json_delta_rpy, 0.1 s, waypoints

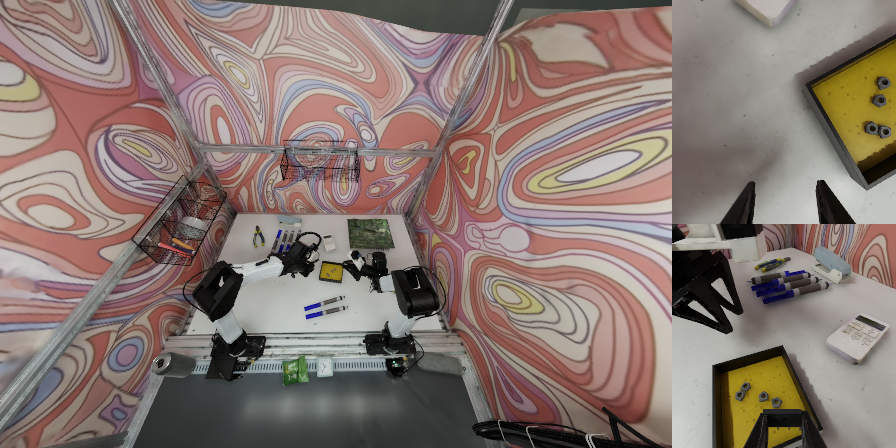R 323 -131 90, 45 83 -32, 87 -49 -3, 24. L 330 47 61, 41 -31 -86, -62 -79 -1, 39. Camera -135 -55 921, 66 -3 -75, -2 -100 3

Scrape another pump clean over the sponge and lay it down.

{"right": {"position": {"x": -0.5, "y": 0.0, "z": -0.6}, "rotation": {"roll": -0.3, "pitch": 0.0, "yaw": -0.2}, "grip": 0.00}, "left": {"position": {"x": -112.6, "y": -67.0, "z": 7.1}, "rotation": {"roll": -2.3, "pitch": -2.1, "yaw": -26.3}, "grip": 0.44}}
